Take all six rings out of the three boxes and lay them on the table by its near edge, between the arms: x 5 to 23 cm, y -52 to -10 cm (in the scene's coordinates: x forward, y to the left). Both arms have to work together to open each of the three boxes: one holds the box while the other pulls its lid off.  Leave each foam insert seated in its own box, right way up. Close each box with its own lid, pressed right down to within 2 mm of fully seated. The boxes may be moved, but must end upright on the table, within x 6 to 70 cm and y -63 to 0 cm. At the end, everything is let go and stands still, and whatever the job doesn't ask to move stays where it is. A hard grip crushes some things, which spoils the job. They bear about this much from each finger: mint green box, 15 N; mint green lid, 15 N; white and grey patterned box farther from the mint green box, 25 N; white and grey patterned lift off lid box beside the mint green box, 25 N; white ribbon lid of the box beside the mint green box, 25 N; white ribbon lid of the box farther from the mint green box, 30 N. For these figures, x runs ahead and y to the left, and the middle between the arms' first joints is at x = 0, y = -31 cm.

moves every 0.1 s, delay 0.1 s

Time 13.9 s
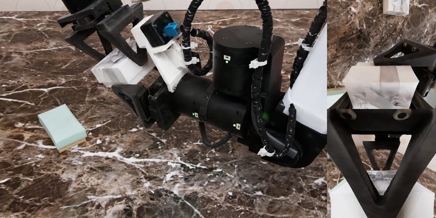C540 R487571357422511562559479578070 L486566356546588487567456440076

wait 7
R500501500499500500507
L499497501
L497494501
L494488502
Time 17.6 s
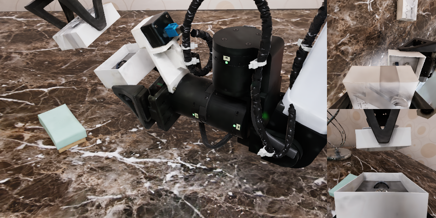C540 R487571357422511562559480578070 L467561369546589492571458444076

L486546527493469518500
L491547524493464520500
L493551520492460522500
L493554518491457522500
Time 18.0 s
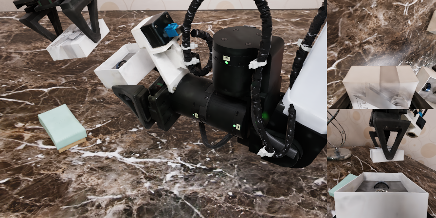C540 R487571357422511562559480578070 L464569376533594498588469465075

L492557515492455523500
L491559512492454523500
L491556507494461521500
L491552503495467518500
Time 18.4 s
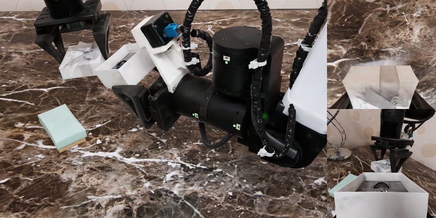C540 R487571357422511562559480578070 L464585381511599500599489507075

L492541501497477512500
L492534499498485508500
L492526497498491506500
L494522495497495505500
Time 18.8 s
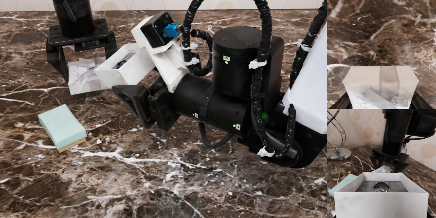C540 R487571357422511562559480578070 L464591383504600502597496523076

L494519494496497504500
L495519493496498504500
L495519492495498504500
L494519492495498504500
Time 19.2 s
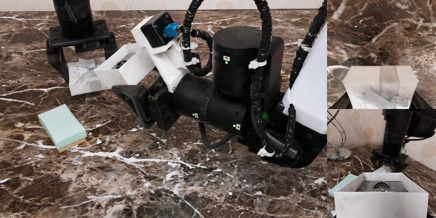C540 R487571357422511562559480578070 L463592383503600503597496525076

L495516492496498504500
L497510494497499502500
L499502498
hold
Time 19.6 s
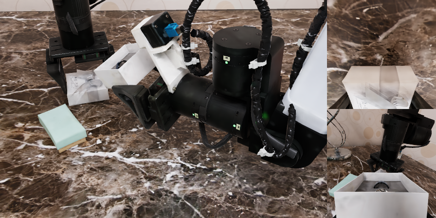C540 R487571357422511562559480578070 L462597381500600499596500527076

hold
L501499501500500500514
L501499501500500500509
L500483501
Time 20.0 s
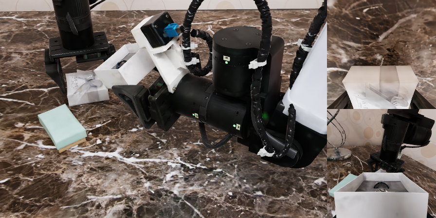C540 R487571357422511562559480578070 L462597381500600499596500527083

L500468501
L502445499
L503427495
L506422484501508496500
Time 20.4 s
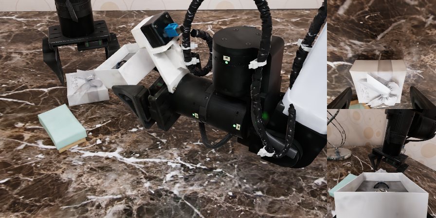C540 R487571357422511562559480578070 L463589383500600499596500527085

L507421475502515493500
L509434467502525488500
L512446468503533483500
L515459469503539480500
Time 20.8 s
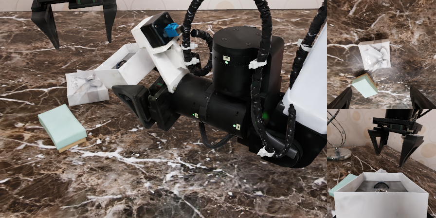C540 R487571357422511562559480578070 L465569378506600502599494514085

L517468469503542479500
L520474468504543478500
L522475468505543477500
L525479467506542476500
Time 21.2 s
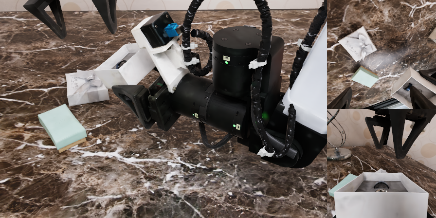C540 R487571357422511562559480578070 L470562370523597498594477476085

L528482467507541476500
L526491473506534479500
L524498481506527482500
L520496490505518486500
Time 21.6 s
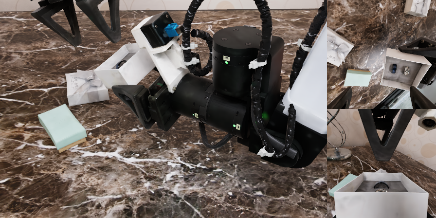C540 R487571357422511562559480578070 L475561361537592488576463447085

L514492495505511489500
L510488498505506491500
L507489498504504492500
L506489498503503493500
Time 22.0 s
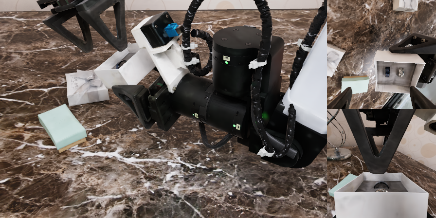C540 R487571357422511562559480578070 L478563360540590486568460439085

L506488497503503493500
L505488498503502494500
L503491498502501496500
L501496499
